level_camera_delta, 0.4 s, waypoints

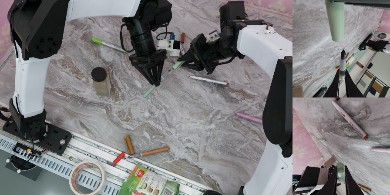R 112 615 421, -64 74 21, 57 64 -51, 16. L 26 606 344, 29 73 -61, 56 -65 -51, 10. Camera 703, 0 90 44, 100 0 0

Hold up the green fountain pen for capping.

R499499501500500500484 L501508501499500502490
